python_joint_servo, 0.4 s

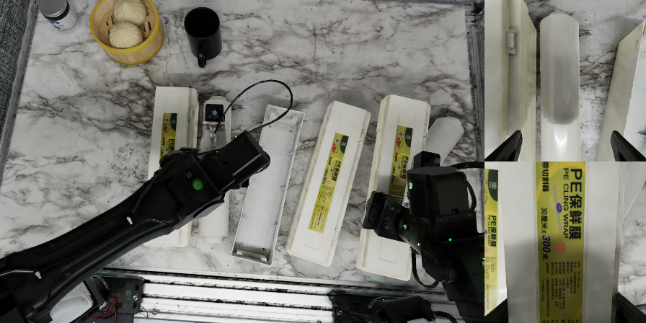R joints 14 59 52 -65 7 22, 206 -275 148, 32 -6 -95, -17 -99 1, 83. L joints -49 98 73 -48 -21 -48, 287 60 113, 45 3 -89, 3 -100 -1, 81. Camera 143 -1 780, 21 2 -98, 7 -100 0
right.servo_j([0.252, 1.035, 0.906, -1.140, 0.121, 0.380])
right.gripper.move(0.083)
left.servo_j([-0.859, 1.710, 1.277, -0.830, -0.361, -0.840])
left.gripper.move(0.081)

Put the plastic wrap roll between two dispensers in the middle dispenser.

right.servo_j([0.252, 1.035, 0.908, -1.140, 0.121, 0.380])
right.gripper.move(0.069)
left.servo_j([-0.855, 1.762, 1.278, -0.835, -0.365, -0.843])
left.gripper.move(0.071)
